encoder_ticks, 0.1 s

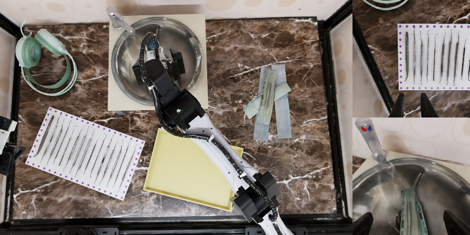R joints 39 141 131 -25 19 12, 555 72 178, 81 23 -54, 29 -96 1, 94. L joints 39 96 79 -64 16 58, 292 482 151, 30 -12 -95, -34 -94 1, 20. Camera 282 2 885, 13 1 -99, -1 -100 -2
2493,3651,3536,1769,2267,2182,94,2495,3140,2948,1325,2235,2705,20

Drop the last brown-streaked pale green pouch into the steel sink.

2494,3651,3539,1766,2271,2186,94,2495,3140,2948,1325,2235,2705,21
